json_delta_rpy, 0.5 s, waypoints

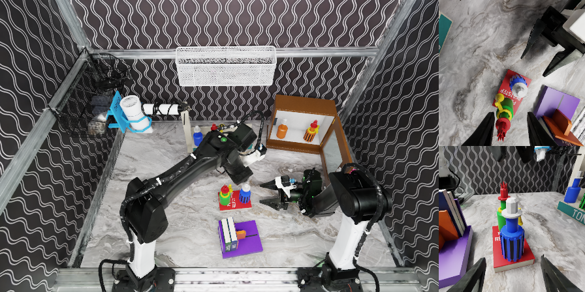R 287 -112 79, 11 99 -10, 99 -11 -1, 63. L 299 -21 191, 17 -31 -94, -86 -51 1, 40. Camera -122 51 888, 62 1 -78, 0 -100 -1

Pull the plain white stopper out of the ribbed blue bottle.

{"right": {"position": {"x": -0.1, "y": 0.0, "z": 0.0}, "rotation": {"roll": -0.1, "pitch": 0.1, "yaw": 0.0}}, "left": {"position": {"x": -8.7, "y": -9.5, "z": -10.6}, "rotation": {"roll": 5.2, "pitch": 2.6, "yaw": -4.9}, "grip": 0.42}}
